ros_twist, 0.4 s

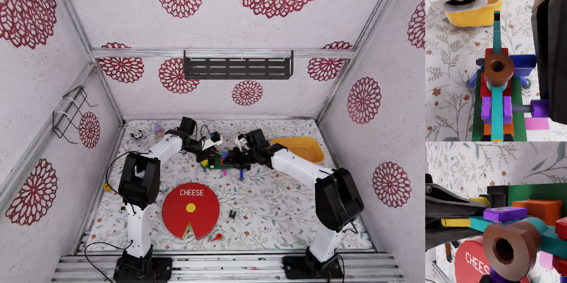R 370 -7 139, 24 69 -68, 0 -70 -71, 12. L 416 33 132, 3 -84 -54, -100 -3 -1, 7. Camera -129 61 885, 64 -1 -77, -1 -100 0

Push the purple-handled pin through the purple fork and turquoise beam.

right_twist: {linear: {x: -0.001, y: 0.001, z: 0.001}, angular: {x: 0.00, y: 0.00, z: 0.01}}
right_gripper: {position: 0.000}
left_twist: {linear: {x: 0.002, y: 0.001, z: -0.002}, angular: {x: 0.00, y: 0.00, z: 0.00}}
left_gripper: {position: 0.000}
